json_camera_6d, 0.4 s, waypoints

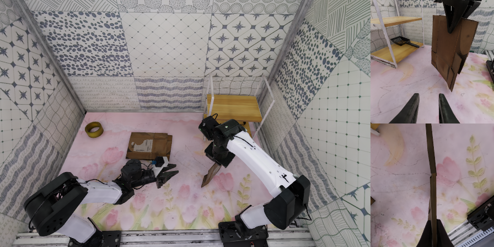R 138 158 761, 8 53 84, 75 52 -40, 3. L -47 199 787, 92 -17 36, 36 72 -60, 28. Camera 888, 2 -65 -76
{"right": {"position": [0.138, 0.158, 0.761], "rotation": [0.652, -0.668, 0.360, 0.755, 0.522, -0.398], "gripper": 0.003}, "left": {"position": [-0.047, 0.199, 0.787], "rotation": [0.157, -0.676, -0.720, 0.361, 0.718, -0.596], "gripper": 0.028}}

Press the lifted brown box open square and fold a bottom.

{"right": {"position": [0.141, 0.160, 0.759], "rotation": [0.651, -0.668, 0.361, 0.754, 0.513, -0.410], "gripper": 0.000}, "left": {"position": [-0.046, 0.198, 0.786], "rotation": [0.155, -0.674, -0.722, 0.367, 0.718, -0.591], "gripper": 0.028}}
